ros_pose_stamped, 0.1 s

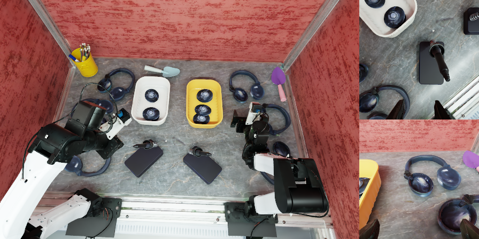R 394 -303 96, 94 -3 -34, -3 -100 1, 90. L 199 191 237, 31 -27 -91, -67 -74 -1, 34. Camera -26 -18 901, 43 0 -90, 3 -100 1
right_pose: {position: {x: 0.3937, y: -0.3027, z: 0.0956}, orientation: {x: 0.818, y: -0.007, z: 0.576, w: 0.014}}
right_gripper: {position: 0.0902}
left_pose: {position: {x: 0.1990, y: 0.1911, z: 0.2370}, orientation: {x: 0.912, y: -0.351, z: 0.200, w: 0.071}}
left_gripper: {position: 0.0342}

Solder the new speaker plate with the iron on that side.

right_pose: {position: {x: 0.3938, y: -0.3027, z: 0.0957}, orientation: {x: 0.817, y: -0.007, z: 0.576, w: 0.014}}
left_pose: {position: {x: 0.1754, y: 0.1620, z: 0.2556}, orientation: {x: 0.909, y: -0.339, z: 0.224, w: 0.089}}
left_gripper: {position: 0.0339}
